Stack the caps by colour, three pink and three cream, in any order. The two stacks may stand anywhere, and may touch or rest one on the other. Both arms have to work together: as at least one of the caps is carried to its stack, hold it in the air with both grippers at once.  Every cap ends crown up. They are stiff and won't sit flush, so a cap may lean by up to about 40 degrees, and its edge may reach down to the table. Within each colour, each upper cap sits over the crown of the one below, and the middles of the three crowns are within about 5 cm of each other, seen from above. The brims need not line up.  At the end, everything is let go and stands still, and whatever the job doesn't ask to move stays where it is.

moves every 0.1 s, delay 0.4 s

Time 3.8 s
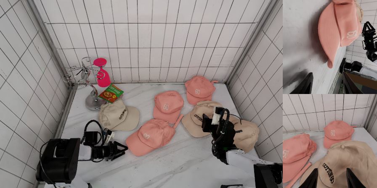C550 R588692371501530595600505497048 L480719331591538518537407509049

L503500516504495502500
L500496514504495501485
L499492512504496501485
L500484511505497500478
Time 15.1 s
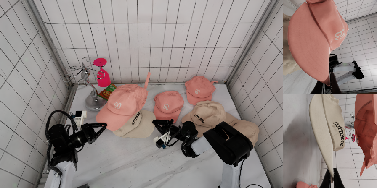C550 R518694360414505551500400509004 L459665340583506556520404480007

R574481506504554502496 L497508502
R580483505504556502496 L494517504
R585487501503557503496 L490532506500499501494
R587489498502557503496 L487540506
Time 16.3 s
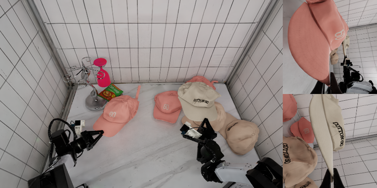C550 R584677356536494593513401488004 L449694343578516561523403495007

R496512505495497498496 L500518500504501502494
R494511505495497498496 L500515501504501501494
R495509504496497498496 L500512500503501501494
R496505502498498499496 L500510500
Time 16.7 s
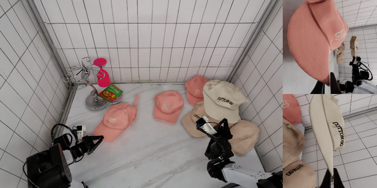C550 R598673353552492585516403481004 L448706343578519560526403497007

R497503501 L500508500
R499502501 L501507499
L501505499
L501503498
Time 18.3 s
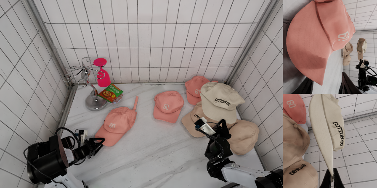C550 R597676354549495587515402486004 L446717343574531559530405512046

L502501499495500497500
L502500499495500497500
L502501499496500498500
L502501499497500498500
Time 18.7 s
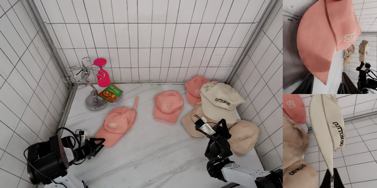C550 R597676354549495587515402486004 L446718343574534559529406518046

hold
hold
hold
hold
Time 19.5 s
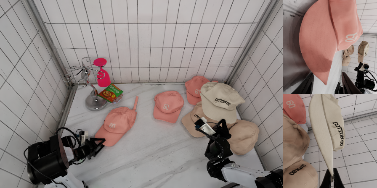C550 R597676354549495587515402486004 L446718342574535557527406522046

L484497479
L490498477500503497500
L495491477499504497500
L496482478498505498500
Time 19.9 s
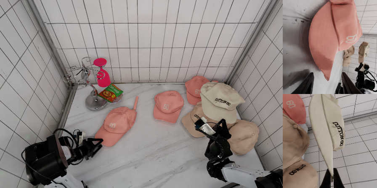C550 R597676354549495587515402486004 L441718341572536559529407522046

L504470480490510504500
L513463480482516509500
L527469485475517518500
L537483488470515523500
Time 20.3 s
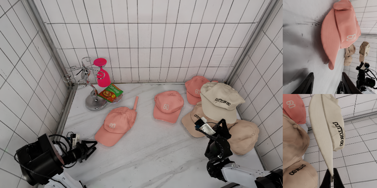C550 R597676354549495587515402486004 L435716337573537557530407522046

L543501502471504526500
L539511520476493529500
L538510541488482525500
L538503557500474520500
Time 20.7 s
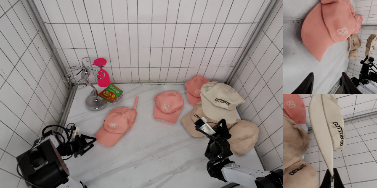C550 R597676354549495587515402486004 L442705337573557538551418525046

L543493564510469509500
L549485567516468501500
L556480562518469491500
L561480556518470485500
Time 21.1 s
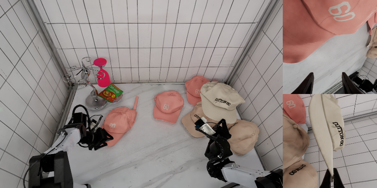C550 R597676354549495587515402486004 L460708342557579522571440537046

L566485547515472478500
L570488540514474473500
L570495534513477469500
L570498531512479467500
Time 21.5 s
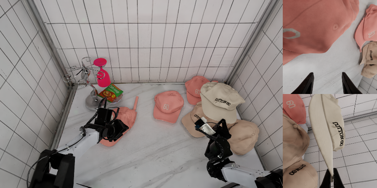C550 R597676354549495587515402486004 L481704357551574544562433542046

L558506531511482471500
L547509532510485474500
L530505533510488480500
L521498533510490485500
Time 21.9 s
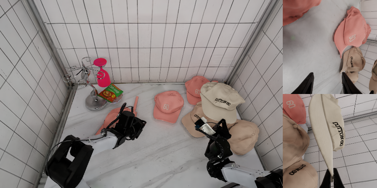C550 R597676354549495587515402486004 L506708363557559557538419545046

L512488525510493489500
L507484517509495492500
L502487510507497495500
L500491508505497496500
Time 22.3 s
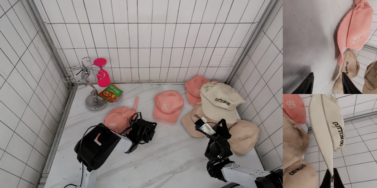C550 R597676354549495587515402486004 L518719369560549564520414547046

L500494507504497497500
L499495506503497498500
L499497505503498499500
L499498503
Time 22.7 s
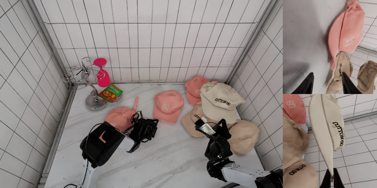C550 R597676354549495587515402486004 L520716371561543567515411543046

L500499502
hold
hold
hold
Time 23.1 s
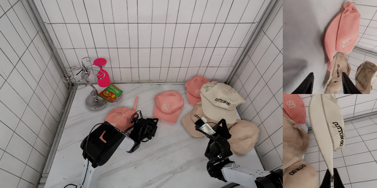C550 R597676354549495587515402486004 L520715373560540569513410541046

L509503508500500500500
L518505517500499499500
L522509522
L520513519
L513515513497499501500
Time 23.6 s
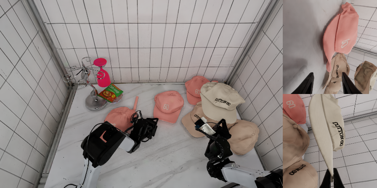C550 R597676354549495587515402486004 L521715374560539570512409541046

L509515510497499501500
L505512505497500501500
L503509502497500501500
L501506499496500501488
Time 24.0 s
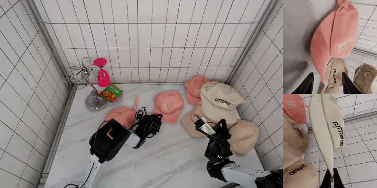C550 R597676354549495587515402486004 L528717382560536571510408538046

L500503498495499500488
L500501498493498499478
L499499498492498498485
L500494498491497497481
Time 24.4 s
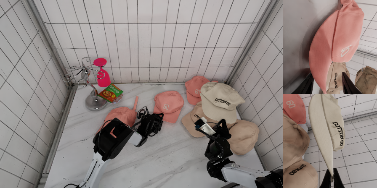C550 R597676354549495587515402486004 L529718383560537571510408539041

L500490498491497496488
L500487498493498497486
L499493495492499499489
L498496494493499501490
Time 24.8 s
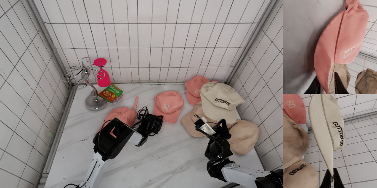C550 R597676354549495587515402486004 L529720383559540571508411544014

L498497495494500501490
L498480495495500502490
L498462495496500502490
L498443495496501502490
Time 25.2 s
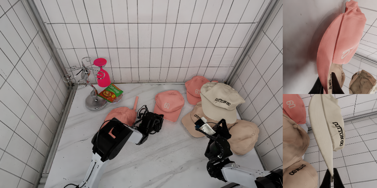C550 R597676354549495587515402486004 L530716384559539571502412547011

L499429496
L500442497
L500461497
L499483496
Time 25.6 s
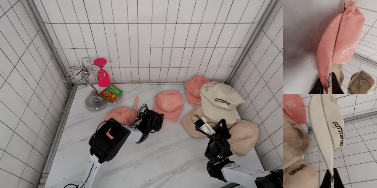C550 R597676354549495587515402486004 L529710384557543569504414550011

L499494495
L500490497
L501486498
L501484499502500497491
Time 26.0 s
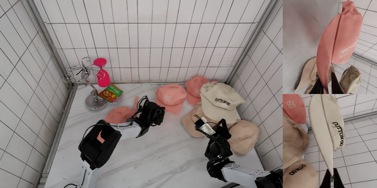C550 R597676354549495587515402486004 L529698384557544569505414550010

L502485500503500497490
L502490500502500498490
L501497500
L501499501
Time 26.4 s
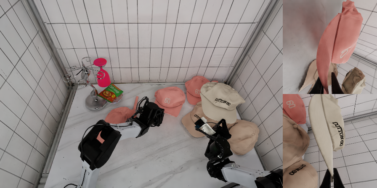C550 R597676354549495587515402486004 L529698383557546568506415552010

hold
hold
L496491501
L491482501502500499491
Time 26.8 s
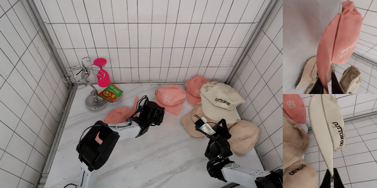C550 R597676354549495587515402486004 L529696383557544569504414551010

L485472502508497499490
L481465503513494498491
R490503505 L477470503522487498491
R481505511499499500496 L476475505528481497491
R465510519498494499496 L471472504527480496491
R457509523499491499496 L471461500525482495491
R444514525497483497496 L470455501518486496491
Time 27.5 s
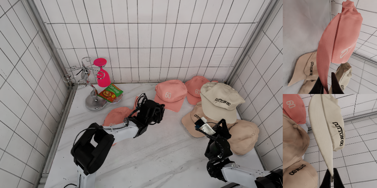C550 R596677354549495587515402486004 L527685383557533575499409541010

R435520526493476495496 L471454502513490497491
R427523522490467494496 L480468502508494499491
R420527519487461492496 L487489502504496501491
R416528512485455490496 L490508503500497504491
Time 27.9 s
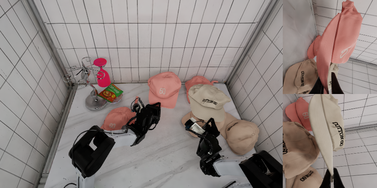C550 R582684361539501592511401496004 L520678382545514588491403520010

R414529507484452489496 L492515504498497505491
R430512516488457493496 L492515504498497505491
R445496526492463498496 L492514504498497505491
R471498530497477502496 L493514503498498504491
